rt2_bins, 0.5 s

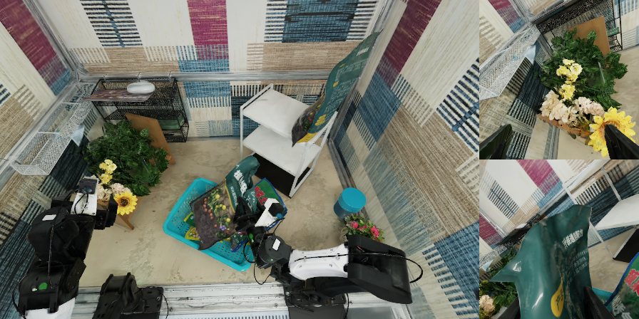R 233 -86 252, 96 24 12, 26 -73 -63, 52. L 213 351 349, 92 26 -28, 10 -87 -48, 94. Camera -105 -58 893, 62 -1 -78, -3 -100 -1

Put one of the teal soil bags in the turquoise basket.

0 129 126 120 131 128 128 214 128 128 128 128 128 128 0
